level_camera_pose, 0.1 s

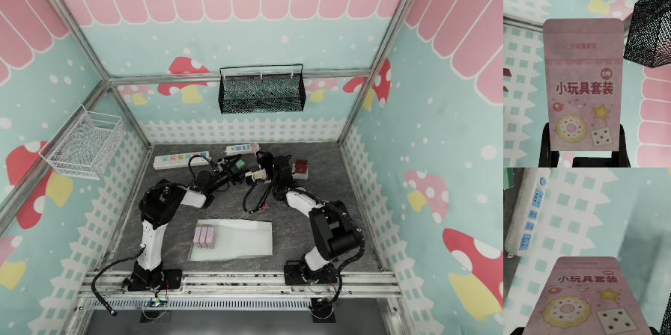R 25 721 589, -44 25 86, -32 -94 11, 65. L -57 743 576, 83 -19 53, -30 -95 12, 92. Camera 922, -2 80 60, 100 2 0
R506680397456525586468406511065 L486686394583481553470405512092

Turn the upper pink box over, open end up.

R506680397456525586469406512060 L486686394583481552471405512093
